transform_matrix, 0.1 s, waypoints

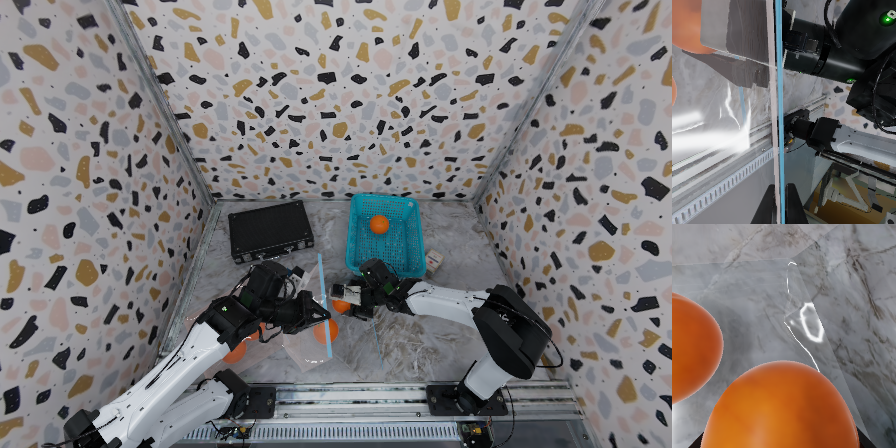R 251 11 64, 17 63 -76, 98 -9 15, 63. L 149 71 226, 11 -83 -55, 7 -55 84, 3. Camera -105 64 882, 64 -3 -77, -1 -100 2
right matrix: -0.029 0.985 0.171 0.251 0.773 -0.087 0.628 0.011 0.634 0.151 -0.759 0.064; gripper: 0.063
left matrix: 0.991 0.069 0.111 0.149 0.131 -0.545 -0.828 0.071 0.004 0.835 -0.550 0.226; gripper: 0.003

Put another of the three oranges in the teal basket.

right matrix: -0.039 0.985 0.167 0.248 0.773 -0.076 0.630 0.005 0.633 0.153 -0.759 0.076; gripper: 0.060
left matrix: 0.993 0.060 0.104 0.149 0.120 -0.547 -0.829 0.072 0.007 0.835 -0.550 0.226; gripper: 0.000
